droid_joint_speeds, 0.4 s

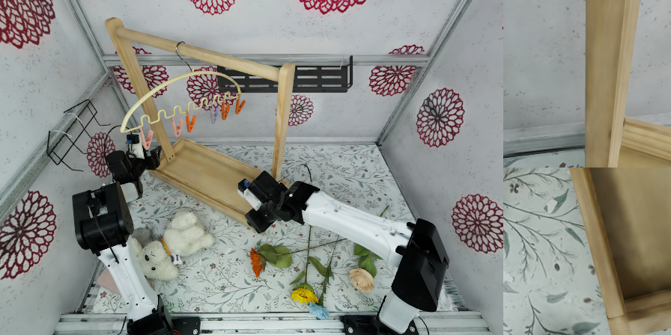R joints 50 105 88 -48 -1 7, 283 41 143, 28 35 -89, 70 -71 -5, 50. L joints 23 128 78 40 31 4, 588 450 150, 98 -16 -13, -16 -99 1, 60. Camera -59 59 798, 64 -1 -77, -1 -100 0

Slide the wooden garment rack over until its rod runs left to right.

[-0.02, 0.86, 0.92, 0.13, -0.11, -0.31, 0.47, 0.00, 0.00, 0.00, 0.00, 0.00, 0.00, 0.36]
